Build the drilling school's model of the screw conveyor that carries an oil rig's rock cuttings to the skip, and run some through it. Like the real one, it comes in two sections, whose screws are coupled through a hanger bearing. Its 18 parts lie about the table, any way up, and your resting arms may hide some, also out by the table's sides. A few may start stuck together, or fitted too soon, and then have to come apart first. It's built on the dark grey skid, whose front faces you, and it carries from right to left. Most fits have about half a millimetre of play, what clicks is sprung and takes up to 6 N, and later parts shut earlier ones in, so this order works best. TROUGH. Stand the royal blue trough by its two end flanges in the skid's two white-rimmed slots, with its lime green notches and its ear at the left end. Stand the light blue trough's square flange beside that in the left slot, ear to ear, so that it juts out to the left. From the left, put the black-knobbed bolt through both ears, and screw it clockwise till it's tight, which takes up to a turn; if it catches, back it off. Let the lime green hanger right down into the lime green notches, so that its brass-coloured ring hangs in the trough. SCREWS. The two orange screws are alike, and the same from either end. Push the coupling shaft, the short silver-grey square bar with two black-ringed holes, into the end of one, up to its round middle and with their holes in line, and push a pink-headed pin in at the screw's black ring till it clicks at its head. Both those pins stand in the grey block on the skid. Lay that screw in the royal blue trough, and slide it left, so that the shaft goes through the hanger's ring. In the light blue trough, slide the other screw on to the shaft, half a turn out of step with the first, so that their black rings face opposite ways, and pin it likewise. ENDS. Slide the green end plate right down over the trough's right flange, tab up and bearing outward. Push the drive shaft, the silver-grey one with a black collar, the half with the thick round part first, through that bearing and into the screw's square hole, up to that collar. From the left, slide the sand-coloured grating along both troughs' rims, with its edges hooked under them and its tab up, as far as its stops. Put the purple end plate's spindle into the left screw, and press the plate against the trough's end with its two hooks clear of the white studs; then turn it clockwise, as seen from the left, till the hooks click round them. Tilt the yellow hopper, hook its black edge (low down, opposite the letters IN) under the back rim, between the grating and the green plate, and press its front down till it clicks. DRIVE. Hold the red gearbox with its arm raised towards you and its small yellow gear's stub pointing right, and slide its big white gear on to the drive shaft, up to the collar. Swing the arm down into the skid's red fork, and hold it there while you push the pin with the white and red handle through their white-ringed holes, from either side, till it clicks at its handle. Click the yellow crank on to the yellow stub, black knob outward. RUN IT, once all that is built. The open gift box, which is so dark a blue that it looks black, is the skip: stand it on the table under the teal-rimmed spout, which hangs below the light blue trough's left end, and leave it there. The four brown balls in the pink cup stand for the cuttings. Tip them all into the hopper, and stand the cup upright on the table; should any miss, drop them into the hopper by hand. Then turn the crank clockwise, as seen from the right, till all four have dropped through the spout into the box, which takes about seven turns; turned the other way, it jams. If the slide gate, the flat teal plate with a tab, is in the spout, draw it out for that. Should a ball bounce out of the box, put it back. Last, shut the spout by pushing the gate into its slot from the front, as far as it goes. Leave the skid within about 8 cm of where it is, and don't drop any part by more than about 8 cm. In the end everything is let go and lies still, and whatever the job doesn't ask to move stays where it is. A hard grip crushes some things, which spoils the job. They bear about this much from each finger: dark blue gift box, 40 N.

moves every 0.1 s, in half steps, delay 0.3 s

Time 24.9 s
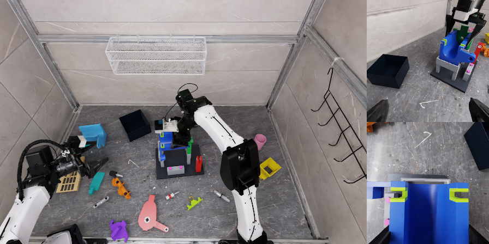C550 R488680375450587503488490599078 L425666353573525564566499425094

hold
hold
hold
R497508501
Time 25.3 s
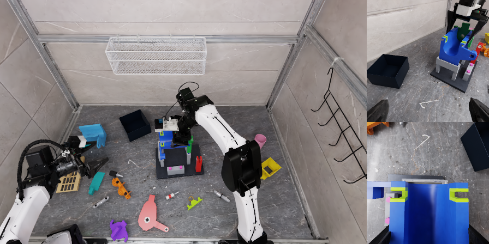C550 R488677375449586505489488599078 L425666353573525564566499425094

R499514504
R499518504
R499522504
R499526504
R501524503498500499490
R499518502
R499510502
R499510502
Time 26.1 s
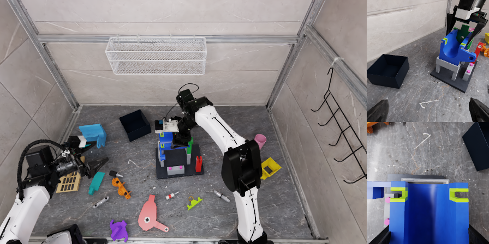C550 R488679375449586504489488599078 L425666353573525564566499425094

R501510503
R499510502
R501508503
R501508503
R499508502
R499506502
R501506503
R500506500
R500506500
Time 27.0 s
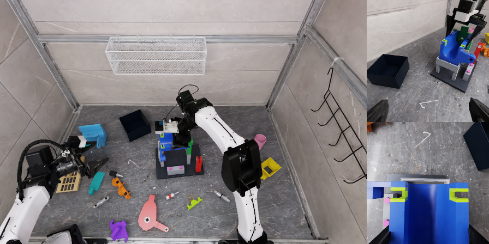C550 R488680375449586504489489599078 L425666353573525564566499425094

R500504500
hold
hold
R500502500498500499515
R500502500498500499515
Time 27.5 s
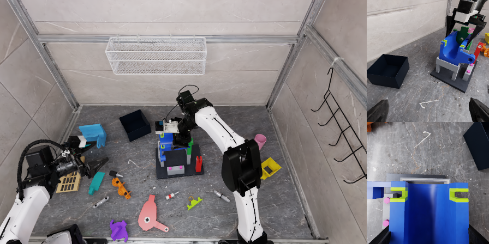C550 R488681375449586504489489599078 L425666353573525564566499425094

R500502500498500499514
R501504503
R502504501
R504508501
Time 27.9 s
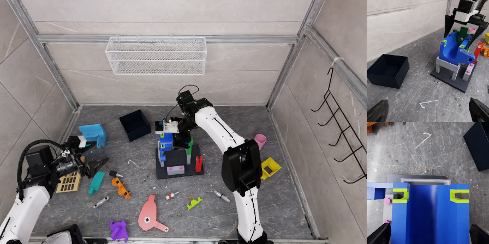C550 R488680375448585504488489599091 L425666353573525564566499425094

R504510499
R504510499
R514492496
R524474498
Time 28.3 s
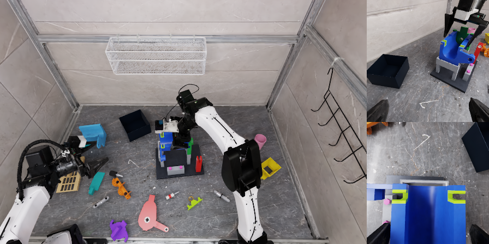C550 R488680375448585504489488599091 L425666353573525564566499425094

R528462497
R529460495
R525466488
R524466485
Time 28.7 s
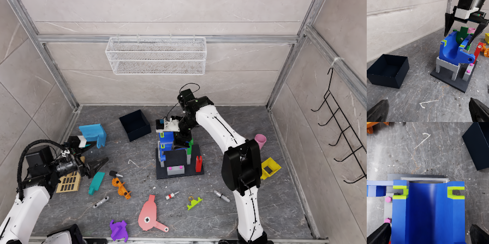C550 R490678375448586504489489599091 L425666353573525564566499425094

R530456481495512502460
R539444478491526508460
R546436471487540513471
R548424466489548515492
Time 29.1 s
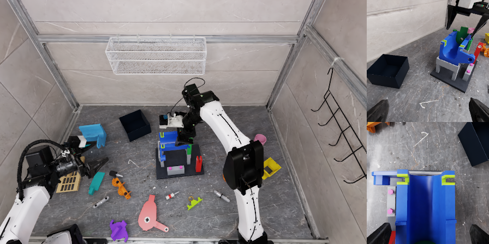C550 R493673376449586504490489599083 L425666353573525564566499425094

R543438466488550517495
R539458471489552520500
R537482477487552519500
R537494483489552520500
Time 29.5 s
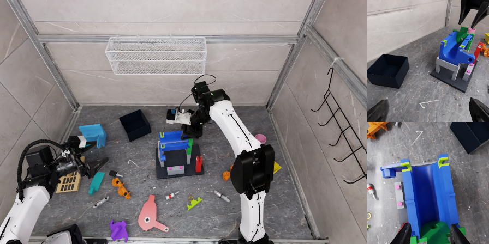C550 R501667373448585509509495600045 L425666353573525564566499425094

R536496489494552519500
R537496491495554520500
R536498493497554520500
R537500496497554520500
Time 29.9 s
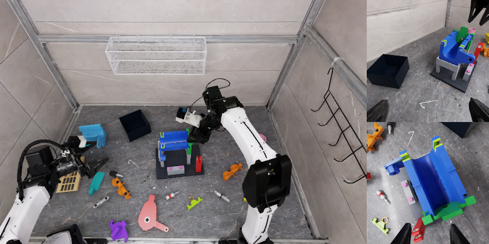C550 R508666369446583513531505595045 L425666353573525564566499425094

R537506498497554520500
R539508498498554518500
R539510498498554518500
R543510498499554516500
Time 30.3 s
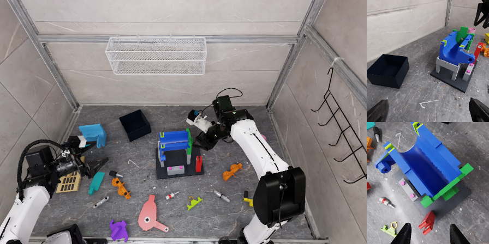C550 R514670366446581522554514583045 L425666353573525564566499425094

R544512500499556515500
R547514499497556514500
R547516499498556512500
R549516500498556512500
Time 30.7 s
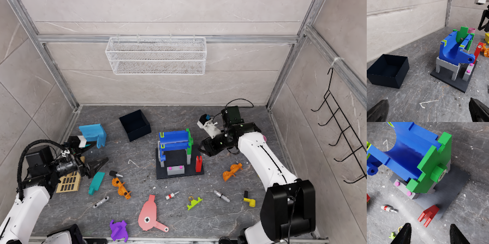C550 R521675363447579530572524565045 L425666353573525564566499425094

R549518500498556512500
R551518500498556512500
R551518500498556512500
R551518498498556512500
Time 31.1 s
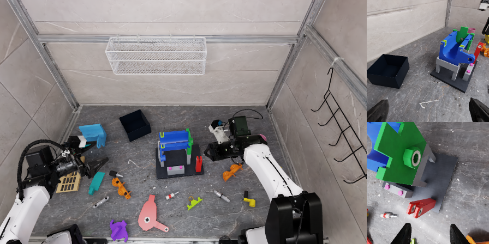C550 R529681360452579538586534538045 L425666353573525564566499425094

R551520498498556512500
R554520497499556510500
R554522497499558510500
R554522497499558510500
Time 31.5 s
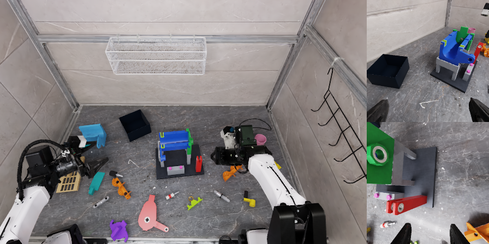C550 R536687357459580544591541512045 L425666353573525564566499425094

R554522497499558510500
R556522498499556510500
R556522498499556508500
R556522496499556508500
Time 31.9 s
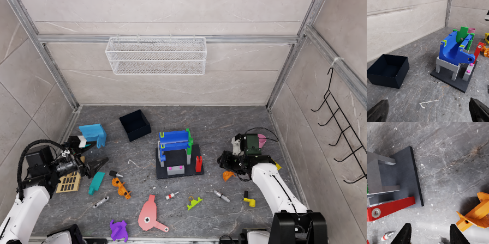C550 R543693355467581548588546484045 L424666353573525564566499425094

R552520497499554508500
R549516498500548506500
R542512500501542504500
R530504504504528501500
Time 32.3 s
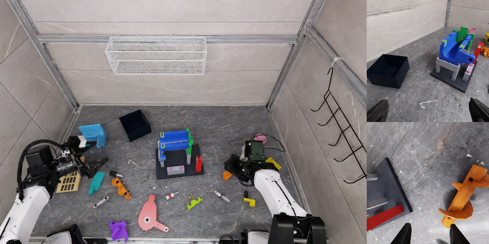C550 R550698352475583550577548459045 L424666353573525564566499425094

R527504503504524499500
R525504502505522498500
R525508500504522499500
R526508498504522499500
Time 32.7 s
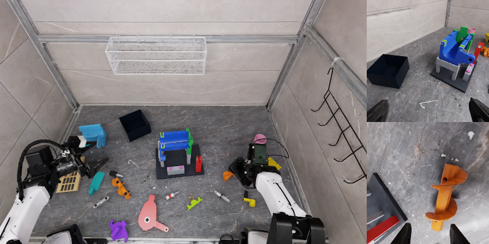C550 R555701351480584551567549444045 L424666353573525564566499425094

R525508500505520498500
R525506500503520497500
R522504503506516496500
R518500504506512496500
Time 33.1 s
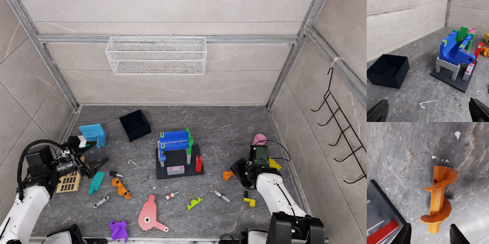C550 R557703351482584551561550438045 L424666353573525564566499425094

R514500503506508496500
R512500502506506494500
R512500502506506494500
R511500504506506494500
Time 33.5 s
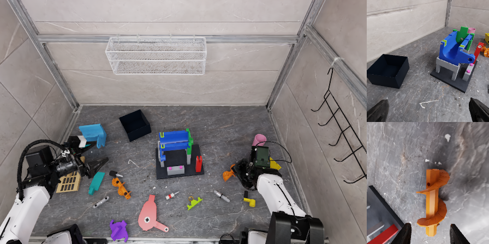C550 R559704351485585551556550434045 L424666353573525564566499425094

R509496503506504494500
R506492506506502496500
R502494505
hold
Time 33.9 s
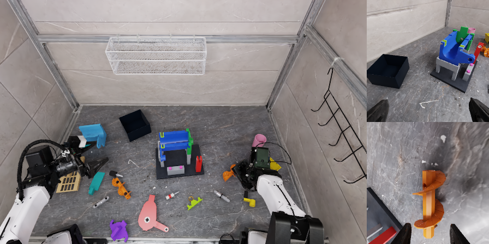C550 R559705350486585551556549433045 L424666353573525564566499425094

hold
hold
hold
hold
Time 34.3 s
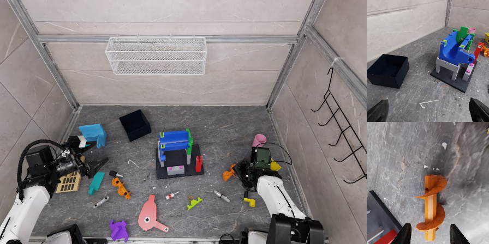C550 R560703351488584554556550434045 L424666353573525564566499425094

R496516507
R494528513
R494536517500498500500
R494534519
R495524521
R496518524
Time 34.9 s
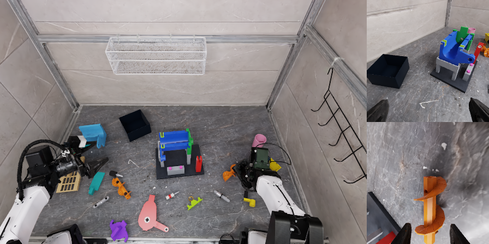C550 R560706352488584553555550433045 L424666353573525564566499425094

R496512518
R497514514
R496516511
R496520511
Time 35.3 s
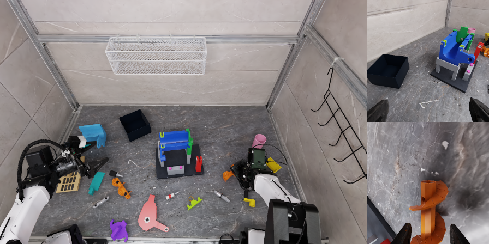C550 R560709354488584553556550434045 L424666353573525564566499425094

R494522511
R497516509
R497510508
R497506503
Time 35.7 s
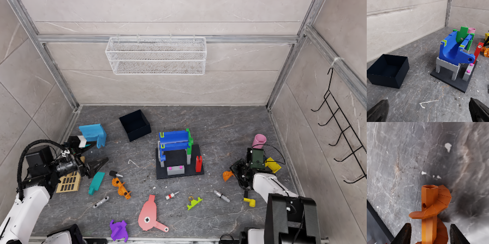C550 R560712356488583554556550434045 L424666353573525564566499425094

R497506501
R497506501
R498506499
R498504499
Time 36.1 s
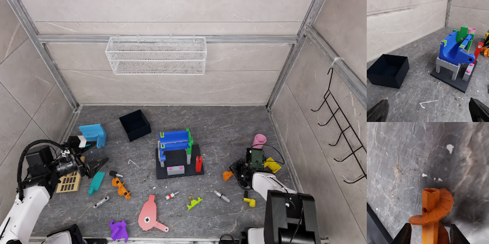C550 R559712356488583555556551435045 L424666353573525564566499425094

hold
hold
R500500500500500500460
R500500500500500500460
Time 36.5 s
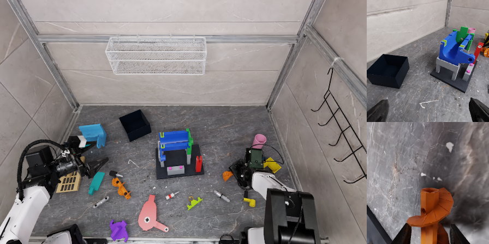C550 R559713356488583554556550434045 L424666353573525564566499425094

R500500500500500500476
R501502498498500499484
R501502498500500500484
R500500500500500500484
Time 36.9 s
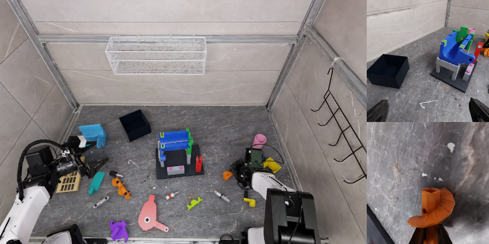C550 R559713357488583554556551435017 L424666353573525564566499425094

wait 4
R498470499501498498490
R496438501501496498490
R485416514508482490490
R477404530516470484490
R470420532518458479490
R469438529517454476490
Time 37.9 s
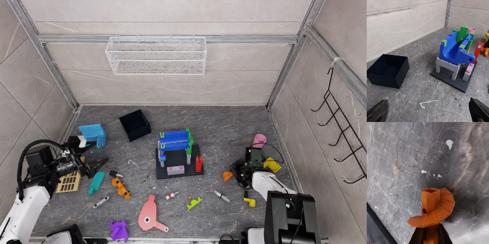C550 R559710356488584553557550434017 L424666353573525564566499425094

R469440529519452475490
R467436535521450475490
R466432539523450476490
R462432542523448476490
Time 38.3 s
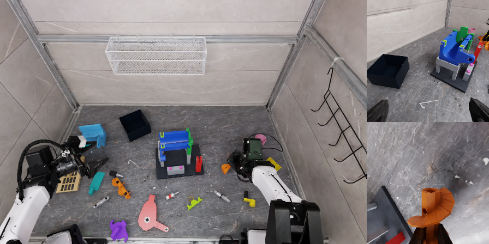C550 R554699361485581557572549450017 L424666353573525564566499425094

R461436540523448476490
R460440537521446475490
R460440537521446475490
R457438538521446475490
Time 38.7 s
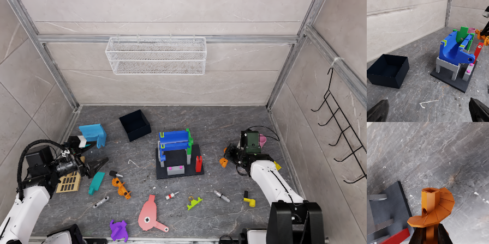C550 R550691367481577561586543473017 L424666353573525564566499425094

R457438538522446478490
R457438534522446478490
R459438534522446478490
R457438534522444478490
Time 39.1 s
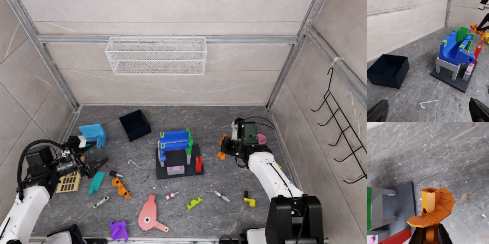C550 R544683373475574563594533498017 L424666353573525564566499425094

R455438533522444478490
R454440531522444478490
R451440526522444478490
R451438521520444477490
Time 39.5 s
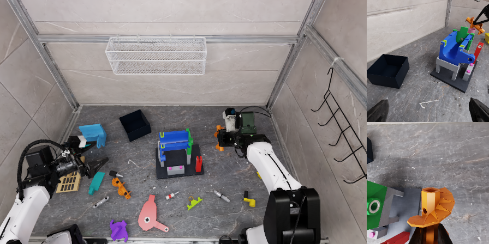C550 R539676379469571563595521523017 L424666353573525564566499425094

R446438515520444477490
R444438508520444477490
R439442498520444479490
R437444491520444479490
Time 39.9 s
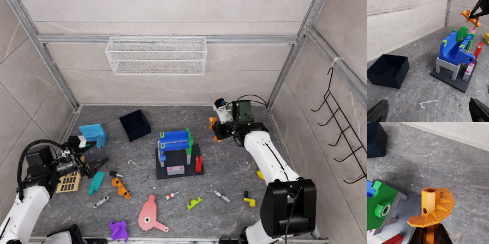C550 R534669383462569561589509545017 L424666353573525564566499425094

R429442480520444479490
R422440469517444481490
R420444456517450482490
R423450448513456486490
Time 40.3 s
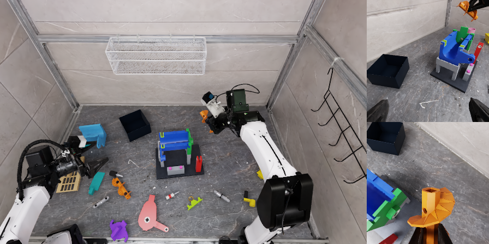C550 R526660386455568558575493566017 L424666353573525564566499425094

R429458442511460487490
R432456441511462487490
R433452443513464486490
R440456448511468485490
